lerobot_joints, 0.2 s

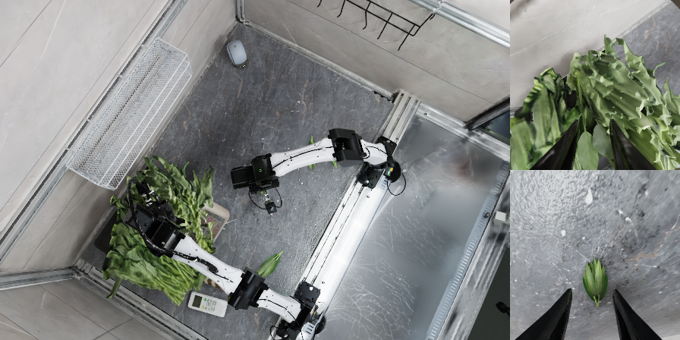R joints 42 131 108 -68 1 -95, 327 -11 52, 0 -1 -100, 68 74 -1, 56. L joints -2 134 138 -62 11 31, 570 252 201, 52 -21 -83, -56 -82 -14, 43. Camera 235 199 1312, 11 -19 -98, -86 -50 0
{"right_j1.pos": 42.2, "right_j2.pos": 130.5, "right_j3.pos": 108.1, "right_j4.pos": -68.1, "right_j5.pos": 0.6, "right_j6.pos": -95.3, "right_grip.pos": 59, "left_j1.pos": -1.8, "left_j2.pos": 133.6, "left_j3.pos": 138.4, "left_j4.pos": -61.9, "left_j5.pos": 11.0, "left_j6.pos": 31.5, "left_grip.pos": 45}

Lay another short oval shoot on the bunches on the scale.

{"right_j1.pos": 37.9, "right_j2.pos": 117.8, "right_j3.pos": 99.4, "right_j4.pos": -69.7, "right_j5.pos": 3.6, "right_j6.pos": -82.5, "right_grip.pos": 59, "left_j1.pos": -6.5, "left_j2.pos": 119.0, "left_j3.pos": 121.1, "left_j4.pos": -59.7, "left_j5.pos": 8.6, "left_j6.pos": 28.0, "left_grip.pos": 45}
